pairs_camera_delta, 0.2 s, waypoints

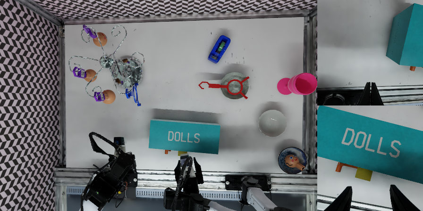R 117 232 937, 0 -59 80, 97 -20 -14, 56. L -121 206 953, 22 -28 93, 97 -7 -25, 0. Camera 1071, -10 2 -99

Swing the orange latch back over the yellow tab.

R: position x=+14 y=-49 z=-28 rotation rx=-6.6 ry=+4.8 rz=-20.8 | L: position x=+73 y=+3 z=+12 rotation rx=+12.1 ry=-0.1 rz=-7.2
